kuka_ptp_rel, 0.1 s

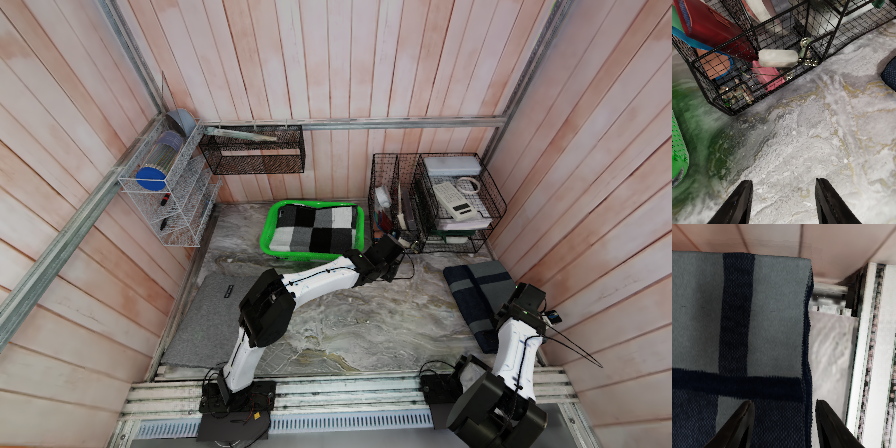R joints -43 50 29 -44 16 36, 116 -473 75, 10 -47 -88, -99 -15 -3, 42. L joints -57 121 98 -27 -14 -17, 339 -140 125, 55 -40 -74, -57 -82 1, 41. Camera -128 28 887, 64 -1 -77, -3 -100 -1

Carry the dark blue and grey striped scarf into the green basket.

R: PTP_REL {A1 -0.03, A2 0.20, A3 0.15, A4 -0.12, A5 -0.07, A6 -0.13}
L: PTP_REL {A1 0.02, A2 0.07, A3 0.06, A4 -0.03, A5 0.04, A6 0.10}
L: GRIP(42.3)
